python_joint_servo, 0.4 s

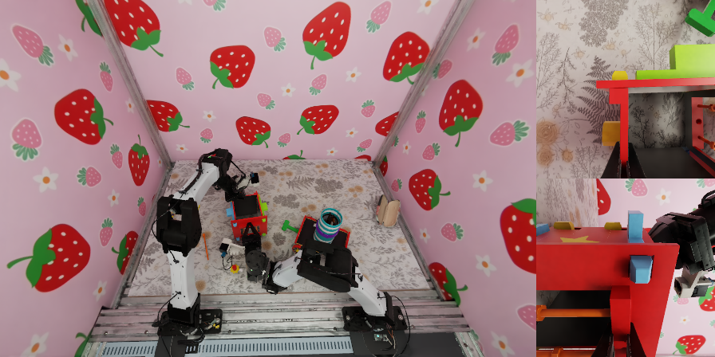R joints 73 132 64 68 64 -91, 292 118 111, 99 14 0, 0 1 100, 12. L joints -12 119 106 -66 27 67, 416 146 131, 8 -48 -87, -99 -17 1, 5. Camera -132 66 863, 67 -2 -74, -2 -100 1
right.servo_j([1.282, 2.301, 1.117, 1.191, 1.119, -1.590])
right.gripper.move(0.012)
left.servo_j([-0.204, 2.073, 1.849, -1.151, 0.471, 1.164])
left.gripper.move(0.005)

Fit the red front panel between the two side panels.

right.servo_j([1.254, 2.317, 1.140, 1.201, 1.088, -1.597])
right.gripper.move(0.000)
left.servo_j([-0.210, 2.077, 1.848, -1.167, 0.484, 1.163])
left.gripper.move(0.000)
